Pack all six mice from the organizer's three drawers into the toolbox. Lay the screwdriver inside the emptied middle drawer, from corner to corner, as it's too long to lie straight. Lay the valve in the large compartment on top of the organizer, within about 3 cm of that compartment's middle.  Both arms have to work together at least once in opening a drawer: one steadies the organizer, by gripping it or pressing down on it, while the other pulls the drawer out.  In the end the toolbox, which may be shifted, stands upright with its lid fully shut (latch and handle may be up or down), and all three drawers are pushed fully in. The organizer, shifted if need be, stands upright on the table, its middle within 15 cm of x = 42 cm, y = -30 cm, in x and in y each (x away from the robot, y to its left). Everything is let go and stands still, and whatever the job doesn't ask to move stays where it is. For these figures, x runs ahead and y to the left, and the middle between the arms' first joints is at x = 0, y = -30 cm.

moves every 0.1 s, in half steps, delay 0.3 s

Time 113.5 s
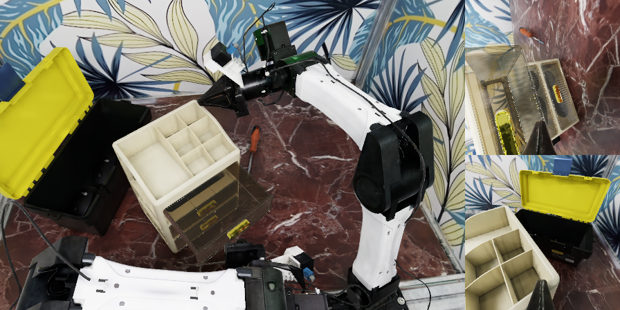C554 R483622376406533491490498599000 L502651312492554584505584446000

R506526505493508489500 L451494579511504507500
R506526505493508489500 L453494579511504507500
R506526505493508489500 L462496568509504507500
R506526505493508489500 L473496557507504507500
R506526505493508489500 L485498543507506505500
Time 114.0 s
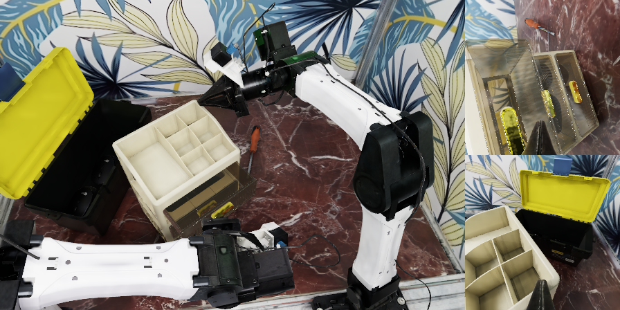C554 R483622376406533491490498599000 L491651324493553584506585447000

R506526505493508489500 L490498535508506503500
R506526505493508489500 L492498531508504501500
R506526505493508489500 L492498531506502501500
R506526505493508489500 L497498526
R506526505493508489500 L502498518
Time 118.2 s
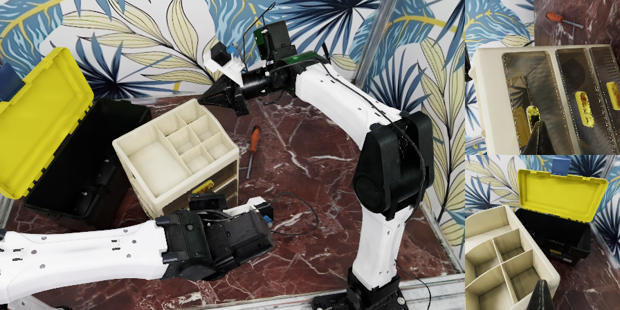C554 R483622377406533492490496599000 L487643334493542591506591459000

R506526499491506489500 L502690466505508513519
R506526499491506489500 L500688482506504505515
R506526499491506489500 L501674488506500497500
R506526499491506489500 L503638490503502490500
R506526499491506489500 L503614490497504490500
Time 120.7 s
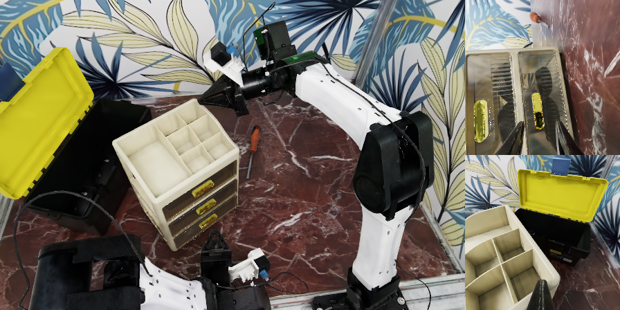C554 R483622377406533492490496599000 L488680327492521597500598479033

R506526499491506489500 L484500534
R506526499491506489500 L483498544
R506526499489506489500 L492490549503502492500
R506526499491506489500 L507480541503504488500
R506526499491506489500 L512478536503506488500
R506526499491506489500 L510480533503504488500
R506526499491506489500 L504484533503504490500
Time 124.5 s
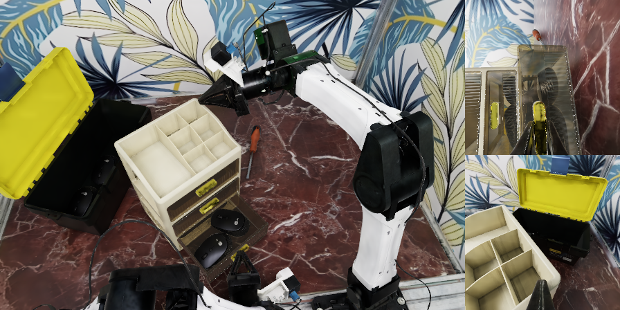C554 R483622377406534492491497600000 L503680316493519598505598482014

R504526500491506491500 L495500493497502510490
R504526502493506489500 L498500496499502510490
R504526502493506489500 L498500498499502508490
R504526502493506489500 L498498498499502508490
R504526502493506489500 L500498498499502508516
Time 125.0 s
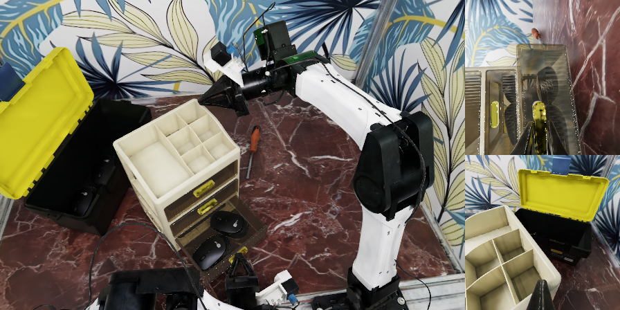C554 R483622376406533492490497600000 L502680315492519598504598481014

R504526502493506489500 L500498498499502508516
R506526503493506489500 L500498498500502504514
R504526502493506489500 L505494509505498491500
R504526502493506489500 L506492515508498485500
R504526502493506489500 L509492513508498483500
R506526503493506489500 L517490492508498485500
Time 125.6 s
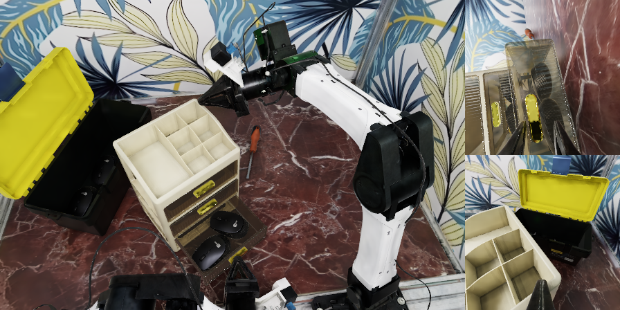C554 R483622376406533492490498599000 L501681312492523597493597477029

R504526502493506489500 L525488471506500487500
R506526503493506489500 L525478457491494487500
R504526502493506489500 L512472447475488489500
R504526502493506489500 L489464458451478484505
R504526502493506489500 L471456471434470476505
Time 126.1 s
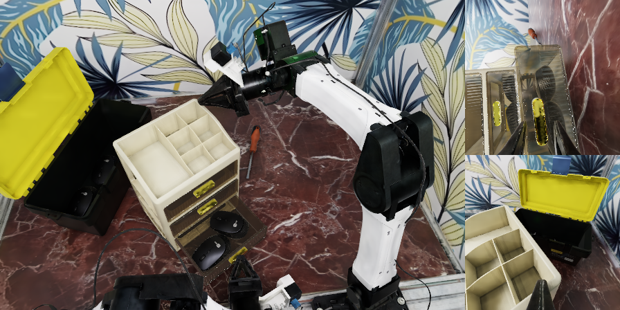C554 R483622376406533492490498599000 L504680311492522597502597478029

R506526503493506489500 L455448485421466467513
R506526503493506489500 L451452492418468464511
R504526502493506489500 L445472502416474460517
R504526502493506489500 L446490500416480456512
R504526502493506489500 L454496499422488447514
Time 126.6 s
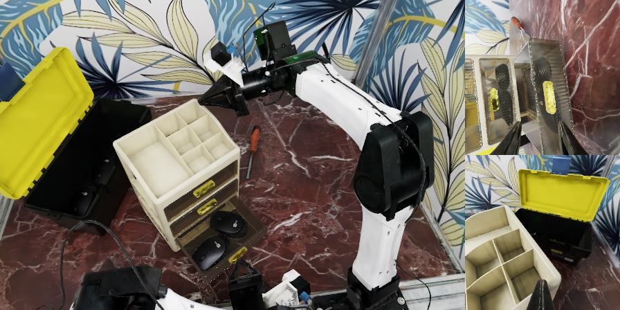C554 R483622376406533492490498599000 L502670305486552584523584452041

R504526502493506489500 L466492498427492435509
R506526503493506489500 L482500500436500426505
R504526502493506489500 L494508499445504419500
R504526502493506489500 L514520498460510427500
R504526502493506489500 L535524496473514435500
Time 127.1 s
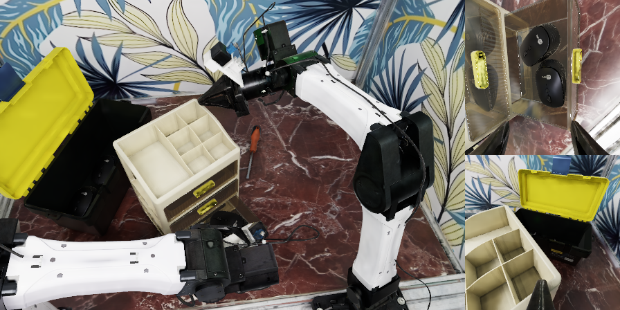C554 R483622376406533492490498599000 L486665310496587550555543429064

R506526503493506489500 L553512496486516450500
R504526502493506489500 L557498496494516465500
R504526502493506489500 L554484500499514474500
R504526502493506489500 L542482503502510480500
R504526502493506489500 L534484504502508484500
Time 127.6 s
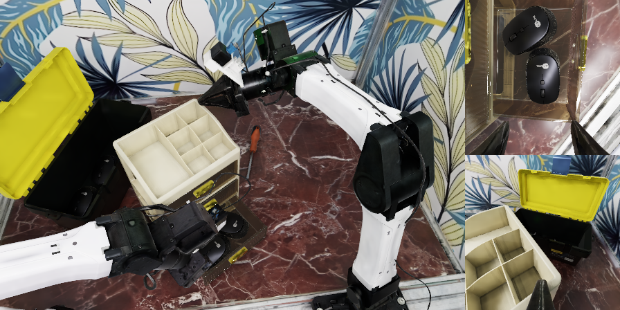C554 R483622376406533492490498599000 L479671309523593529565508425064

R504526502493506489500 L530486503502506486500
R504526502493506489500 L524486505501504488500
R506526503493506489500 L518490504501502490500
R506526503493506489500 L510492503503500494500
R504526502493506489500 L506494503
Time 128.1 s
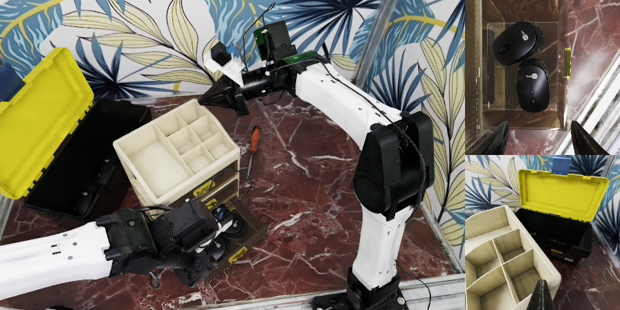C554 R483622376406533492490498600000 L484670309530591528563503422064

R504526502493506489500
R504526502493506489500
R506526503493506489500
R506526503493506489500 L493510507
R504526502493506489500 L486524517504498500500
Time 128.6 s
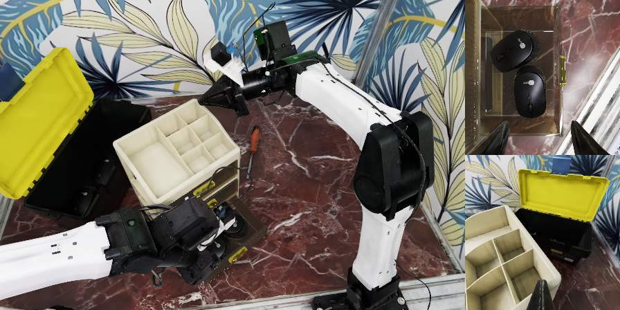C554 R483622376406533492490498600000 L486669310533590528562501422064

R504526502493506489500 L482536520
R506526503493506489500 L479546522
R504526502493506489500 L494548519493502507500
R506526503493506489500 L506550519486504513500
R504526502493506489500 L513554514482504516500
R504526502493506489500 L515548512484504514500
R506526503493506489500 L513538510487504509500
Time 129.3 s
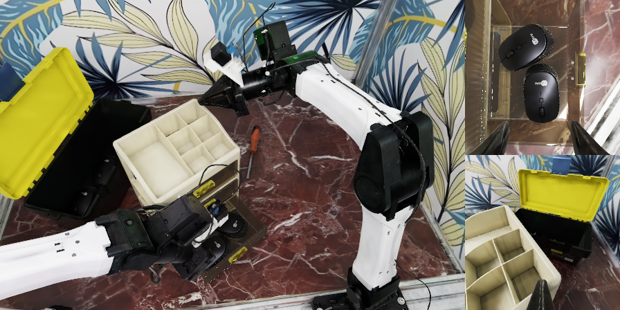C554 R483622376406533492490498600000 L483675314531590529564503423064

R506526503493506489500 L511536509489504507500
R504526502493506489500 L511534507491502507500
R504526502493506489500 L511532507493502505500
R504526502493506489500 L509522505
R504526502493506489500 L506514503
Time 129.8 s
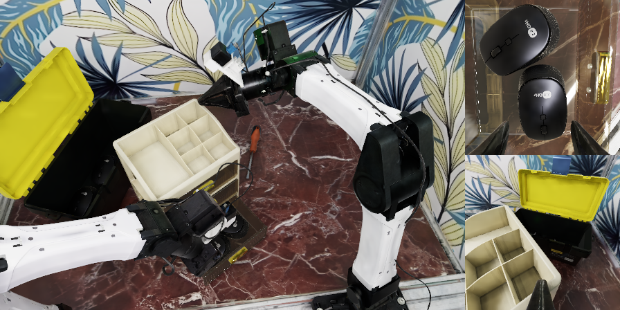C554 R483622376406533492490498600000 L484683316524595521563501422064

R504526502493506489500 L506512505498502502496
R504526502493506489500 L505512507
R506526503493506489500 L507514509498500504493
R504526502493506489500 L507516511498500504495
R504526502493506489500 L505514509
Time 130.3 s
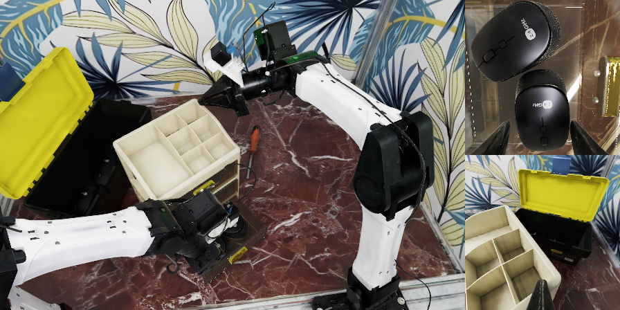C554 R483622376406533492490498599000 L485686317524595520562501422062

R506526503493506489500 L502514504
R506526503493506489500 L498514502498500504512
R504526502493506489500 L498514502497500506512
R504526502493506489500 L498514502497500506507
R504526502493506489500 L498514498497500506500
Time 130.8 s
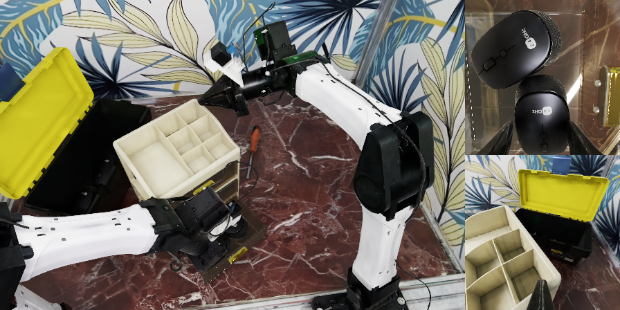C554 R483622376406533492490498599000 L487686318525595520562500422058

R504526502493506489500 L496512498
R504526502493506489500 L494510495
R506526503493506489500 L494516497
R504526502493506489500 L494524497
R504526502493506489500 L494530497498500504496
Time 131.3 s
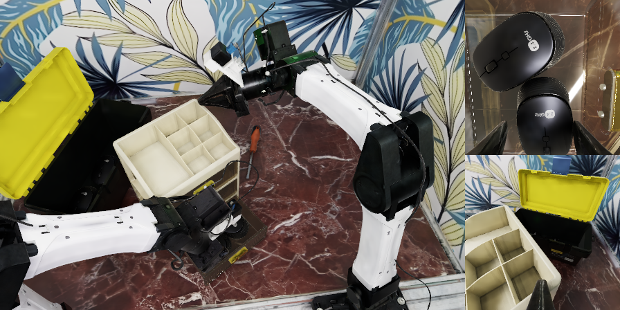C554 R483622376406533492490498599000 L487686319524595520562501422067

R504526502493506489500 L494532495
R504526502493506489500 L493528493
R506526503493506489500 L491520491
R504526502493506489500 L491520491
R504526502493506489500 L489520491
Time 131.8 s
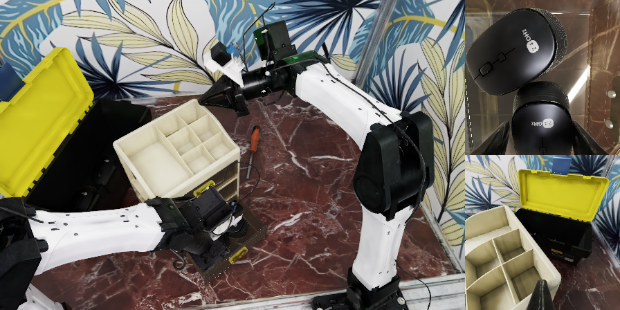C554 R483622376406533492490498599000 L487688320523595520563501422063

R504526502493506489500 L489520493498500502460
R504526502493506489500 L489520493498500502460
R506526503493506489500 L489518491498500504460
R504526502493506489500 L489518491498500504460
R504526502493506489500 L489518491498500504460
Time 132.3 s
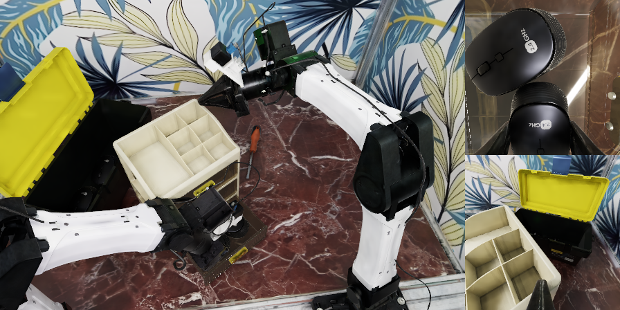C554 R483622376406533492490498599000 L488689320524595520562501422058

R504526502493506489500 L489518493
R504526502493506489500 L489518493
R504526502493506489500 L489518493
R504526502493506489500 L489518491
R504526502493506489500 L489518491
R504526502493506489500 L489518493
R504526502493506489500 L487518492
R504526502493506489500 L489518493
R504526502493506489500 L489518491
R504526502493506489500 L489518491
R504526502493506489500 L487518492
R504526502493506489500 L487518492
R504526502493506489500 L487518490
R506526503493506489500 L491508489
R504526502493506489500 L494496485
R504526502493506489500 L496482483
R504526502493506489500 L500468480499498506490
R504526502493506489500 L502444484503496508490
R506526503493506489500 L503426488505496507490
R506526503493506489500 L501406492509494509490
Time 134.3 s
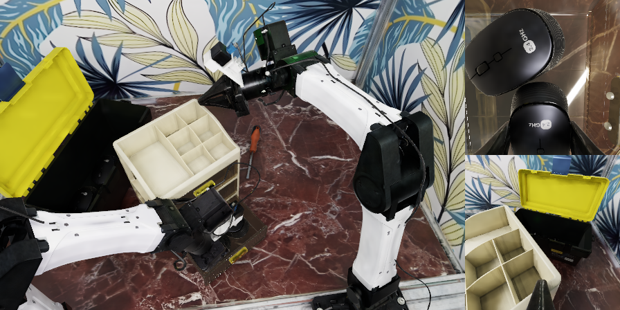C554 R483622376406533492490498599000 L488688320523595520562502422058

R504526502493506489500 L496392498513492510490
R504526502493506489500 L489384489519498512490
R504526502493506489500 L478386479522506515490
R506526503493506489500 L447388452524520517490
R506526503493506489500 L423386431524532517490
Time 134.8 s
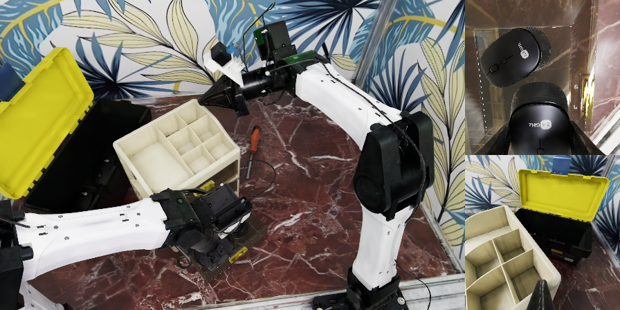C554 R483622376406533492490498599000 L490677318517596523562508422058

R504526502493506489500 L392386427521536512490
R504526502493506489500 L369394431517538512490
R504526502493506489500 L347416450511526513490
R506526503493506489500 L337432463504518515490
R504526502493506489500 L336446489500498514490
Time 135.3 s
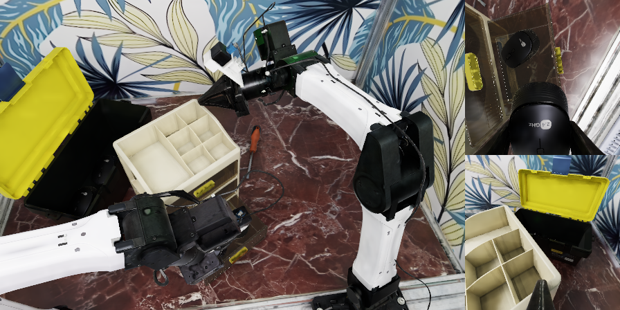C554 R483622376406533492490498599000 L481654305520593532545520413058

R504526502493506489500 L338452508497480512490
R504526502493506489500 L350456529493456507490
R504526502493506491500 L366452543494442501490
R504526502493506489500 L380454563494434497490
R504526502493506489500 L391460572494430495490
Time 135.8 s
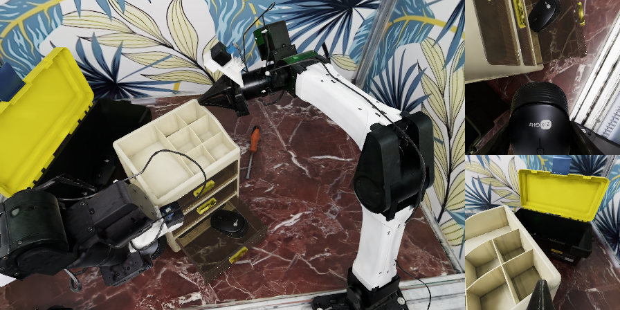C554 R483622376406533492490498599000 L455644305515593534549523416058

R506526503493506489500 L401470587495436493490
R504526502493506489500 L412476599495444493490
R504526502493506491500 L419484610497456492490
R506526503493506489500 L424484620501464492490
R506526503493506489500 L427488625503474490490
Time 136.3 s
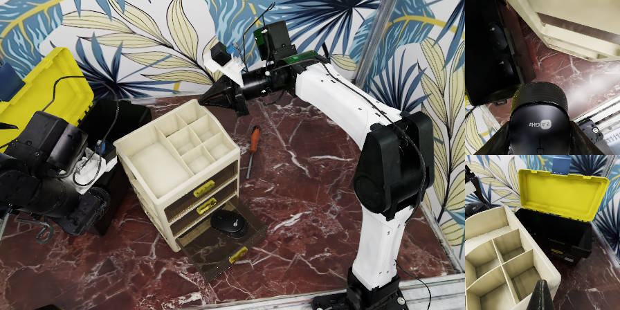C554 R483622376406533492490498599000 L429638322496595532586520452058

R504526502493506489500 L429496627501482490490
R504526502493506489500 L438510616499490490490
R506526503493506489500 L446518603499496490490
R504526502493506489500 L466518571501502490490
R504526502493506489500 L478516548503506492490
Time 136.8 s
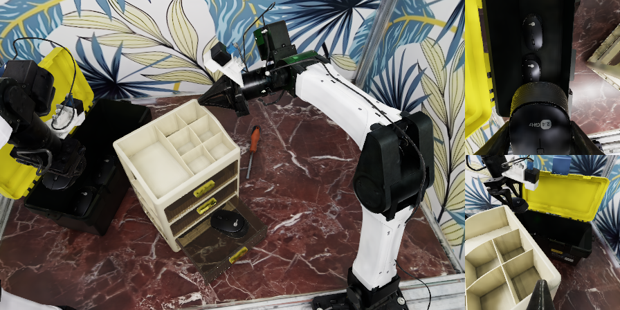C554 R483622376406533492490498599000 L411641347492597521596513476058

R504526502493506489500 L496498522507506495490
R504526502493506489500 L503484512508506497490
R504526502493506489500 L503478506508504497490
R506526503493506489500 L504478504508502499490
R504526502493506489500 L502478504508502499490
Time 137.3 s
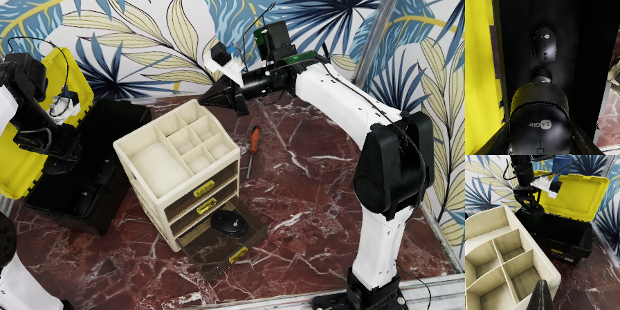C554 R483622376406533492490498599000 L404649359496599517597508477058

R506526503493506489500 L502478504508502499490
R506526503493506489500 L502478502506502499490
R504526502493506489500 L500482500
R504526502493506491500 L500488496
R506526503493506489500 L501494494
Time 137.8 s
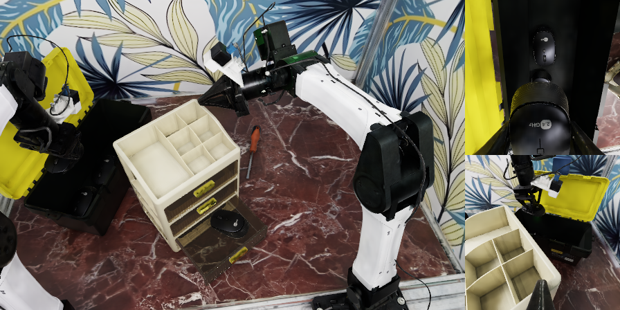C554 R483622376406533492490498599000 L405648359496598518597508476058

R504526502493506489500 L501494494
R504526502493506489500 L501494494
R506526503493506489500 L501496494
R506526503493506491500 L501498494
R504526502493506489500
R504526502493506489500
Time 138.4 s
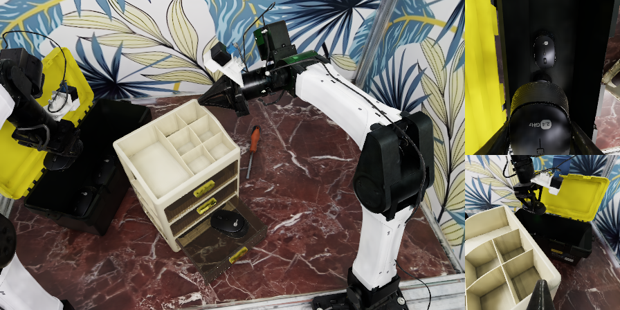C554 R483622376406533492490498599000 L405646360497598520597508476058

R504526502493506489500
R504526502493506491500 L502530500
R504526502493506491500 L502556502498500498490
R504526502493506489500 L504592504498500496490
R504526502493506489500 L505610513501500494490
R504526502493506489500 L502610520505500494490
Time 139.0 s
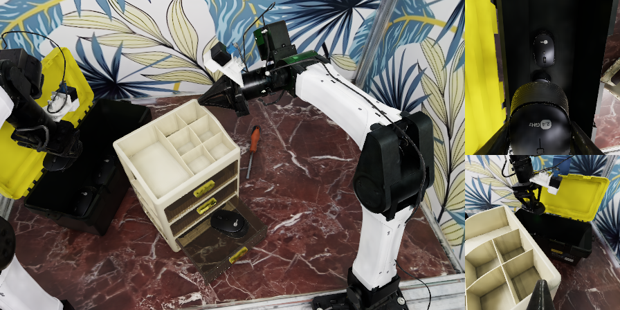C554 R483622376406533492490498599000 L405649358497598519597507476058

R504526502493506489500 L499602526509500495490
R504526502493506489500 L499586530510500497490
R504526502493506489500 L499580528510500499490
R506526503493506489500 L499576526506500499490
R506526503493506489500 L500578520
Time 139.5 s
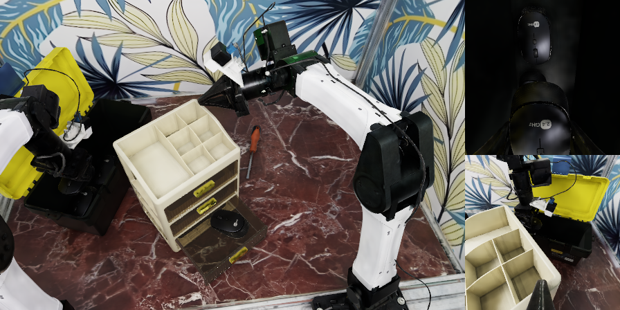C554 R483622376406533492490498599000 L406667356501599514597503476058

R504526502493506489500 L498576516
R504526502493506489500 L499574512
R504526502493506489500 L499554510
R504526502493506489500 L499538510
R504526502493506489500 L499526508500500498514
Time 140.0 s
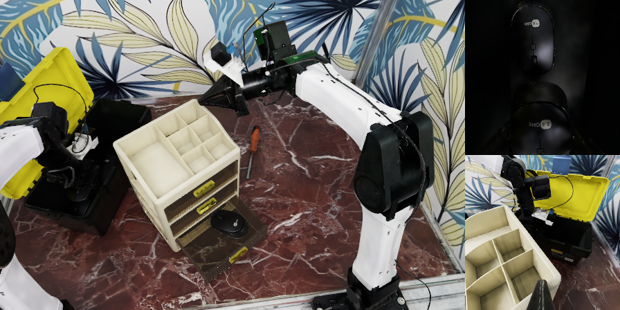C554 R483622376406533492490498599000 L406679358501598517597503476058

R506526503493506489500 L502526504498500498514
R506526503493506489500 L502526500496500498513
R504526502493506489500 L502528498
R504526502493506489500 L500526496494500499500
R506526503493506489500 L501518494
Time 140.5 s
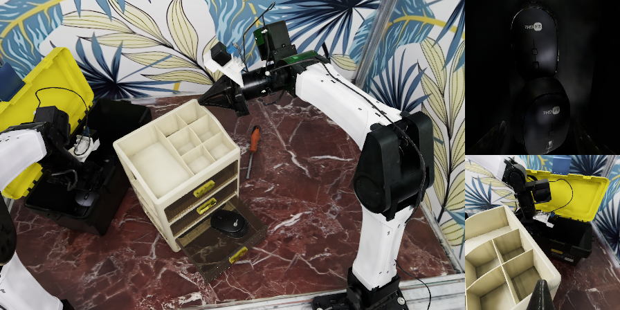C554 R483622376406533492490498599000 L406681360501598520597504476071

R504526502493506489500 L500508496
R504526502493506489500
R504526502493506489500
R504526502493506489500
R506526503493506489500
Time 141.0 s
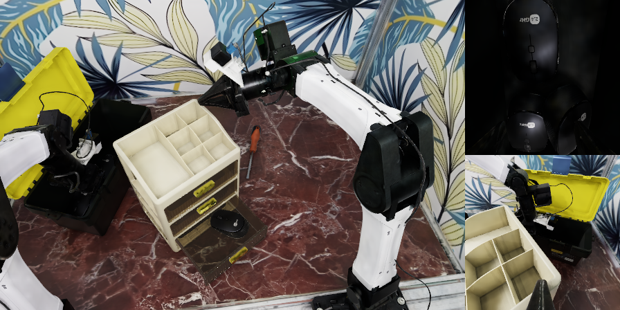C554 R483622376406533492490498599000 L406685359502598518597503476071

R504526502493506489500
R504526502493506489500
R504526502493506489500
R504526502493506489500
R504526502493506491500
R506526503493506489500
R506526503493506489500
R506526503493506489500
R504526502493506491500 L500474500
R504526502493506489500 L500448500
R504526502493506489500 L500416502502500502500
R504526502493506489500 L497388506
R504526502493506489500 L498358504507500505500
R504526502493506489500 L498342496507498505500
R504526502493506489500 L499344488505498507500
R504526502493506489500 L504354480501500506500
R506526503493506489500 L527370459502518514500
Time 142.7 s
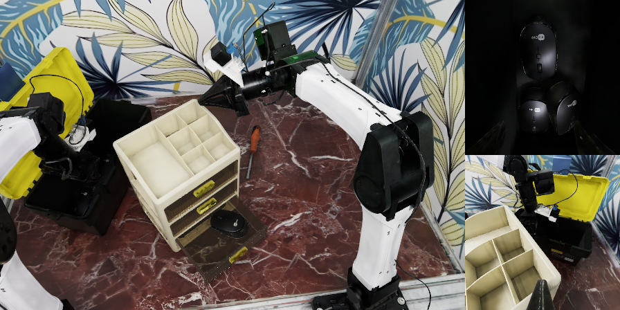C554 R483622376406533492490498599000 L405671362501598520597504476071

R506526503493506489500 L547380441504536521500
R504526502493506491500 L574392420507554527500
R504526502493506491500 L584390413511566529500
R504526502493506489500 L586400413515572530489
R504526502493506489500 L584414415513572528489
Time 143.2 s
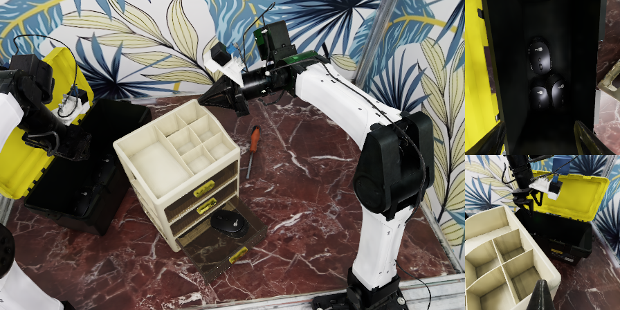C554 R483622376406533492490498599000 L410647360497597525593512466071

R506526503493506489500 L584430419513574528485
R504526502493506491500 L586440421511574525491
R504526502493506491500 L581448429511572523488
R504526502493506489500 L574454436512566521492
R504526502493506489500 L567458445512562519489
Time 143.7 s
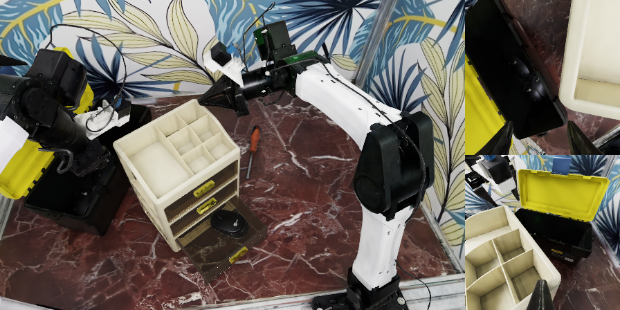C554 R483622376406533492490498599000 L431631345498593536563529428054

R506526503493506489500 L566458451514560516493
R504526502493506489500 L568462455514558516489
R504526502493506489500 L577466458513560514493
R504526502493506489500 L581476463510560515488
R504526502493506491500 L584486471508558517492
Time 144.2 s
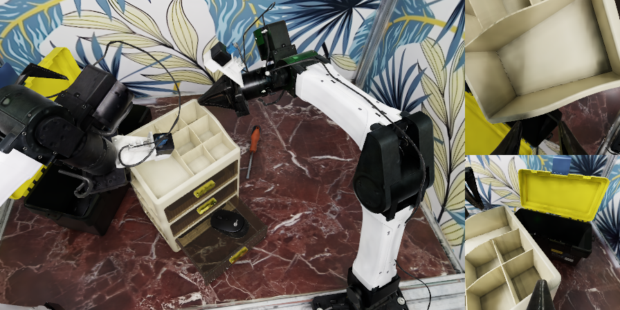C554 R483622376406533492490498599000 L451627333505592539516538409035

R506526503493506489500 L585502478506554521488
R504526502493506489500 L586510484506552521492
R504526502493506489500 L587522492505550523488
R504526502493506491500 L593530501507550525492
R504526502493506491500 L595540513507546525488
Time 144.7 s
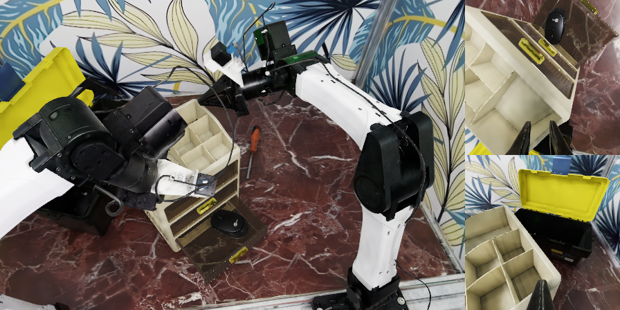C554 R483622376406533492490498599000 L469627327510592538478539411018

R504526502493506489500 L592546521505542525493
R504526502493506489500 L585558532503536525500
R504526502493506489500 L582564540501532526500
R504526502493506489500 L573576547497526526500
R504526502493506489500 L567584550493520523500
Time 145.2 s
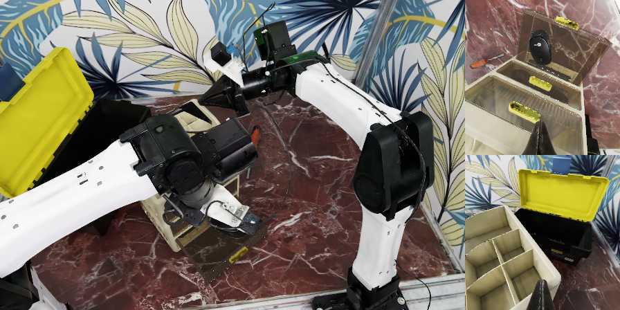C554 R483622376406533492490498599000 L487640326503594533445529422000

R504526502493506489500 L540552535496512514500
R506526503493506489500 L520516520499508506500
R504526502493506489500 L505482511
R506526503493506489500 L503474508
R504526502493506489500 L499478508
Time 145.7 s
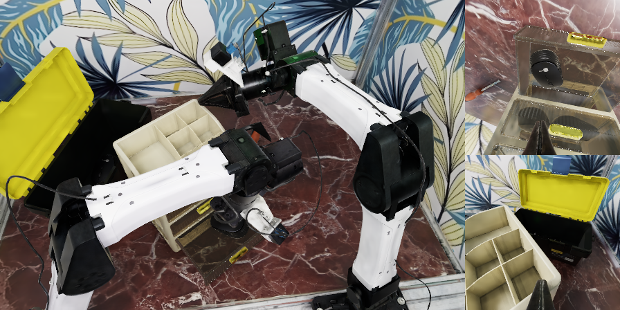C554 R483622376406533492490498599000 L500659333491596528431515429000

R504526502493506489500 L497480506
R504526502493506491500 L495482506
R506526503493506489500 L494490501
R504526502493506489500 L494496499
R504526502493506489500 L496496498
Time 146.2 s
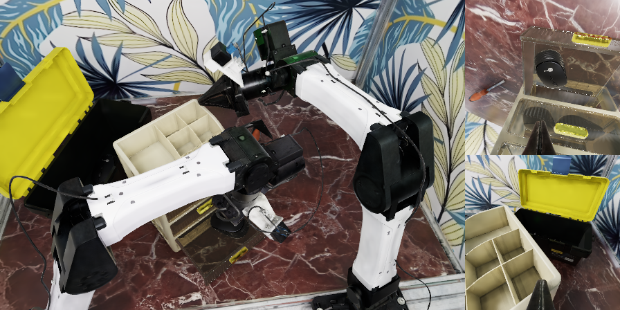C554 R483622376406533492490498599000 L501657334493595530430517431000

R504526502493506489500 L498496498
R506526503493506491500 L500498500
R504526502493506491500
R504526502493506489500 L508534515493498505500
R504526502493506489500 L517570530485496510500
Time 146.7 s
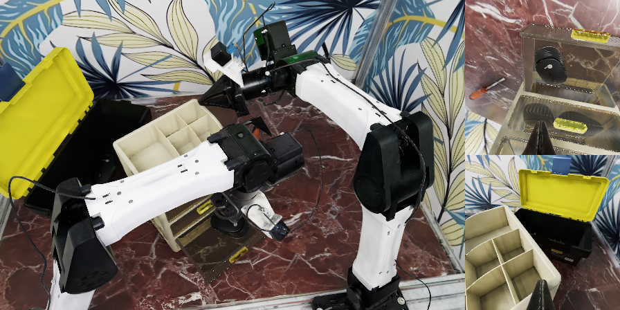C554 R483622376406533492490498599000 L501656334492595530430516431000

R504526502493506489500 L516596534481494512500
R504526502493506489500 L507612525479494512500
R504526502493506491500 L501602508483498506500
R504526502493506489500 L506590501490500499500
R504526502493506489500 L508584497494502495500
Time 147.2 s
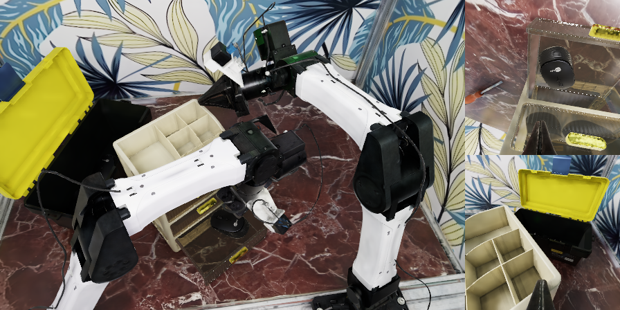C554 R483622376406533492490498599000 L502664340487596526431510428000

R504526502493506489500 L512578499497502494500
R506526503493506489500 L514564502497502494500
R504526502493506489500 L516552504499500492500
R504526502493506489500 L514550502497500494500
R504526502493506491500 L508554497
